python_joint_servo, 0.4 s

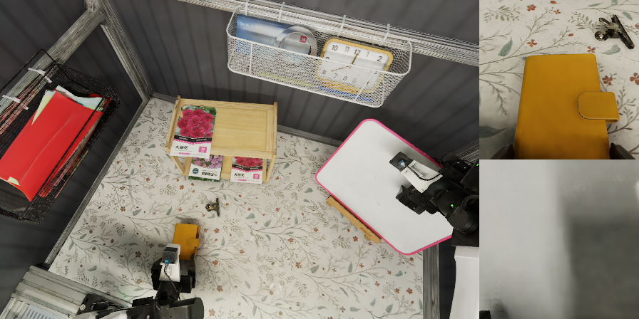R joints -8 123 131 -53 -3 -75, 566 -369 260, 70 -4 -71, 65 -36 67, 90. L joints -64 76 25 -22 -54 -67, 208 175 49, 78 19 -59, 22 -97 -2, 67. Camera 232 -1 807, 40 13 -91, 30 -95 0
right.servo_j([-0.137, 2.140, 2.285, -0.919, -0.061, -1.301])
right.gripper.move(0.090)
left.servo_j([-1.119, 1.322, 0.439, -0.388, -0.937, -1.174])
left.gripper.move(0.067)

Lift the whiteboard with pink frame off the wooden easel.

right.servo_j([-0.137, 2.140, 2.287, -0.920, -0.061, -1.301])
left.servo_j([-1.119, 1.394, 0.399, -0.268, -0.936, -1.170])
left.gripper.move(0.063)
